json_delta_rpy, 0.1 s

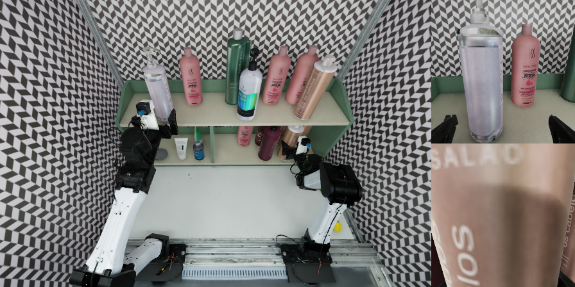R 491 -317 173, 97 25 8, 25 -97 -4, 73. L 361 264 492, 99 -8 12, -8 -100 1, 94. Camera -110 65 899, 63 1 -78, 0 -100 -1

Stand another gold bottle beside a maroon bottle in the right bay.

{"right": {"position": {"x": 0.0, "y": 0.4, "z": -2.8}, "rotation": {"roll": -0.1, "pitch": 0.2, "yaw": 0.0}, "grip": 0.35}, "left": {"grip": 1.00}}
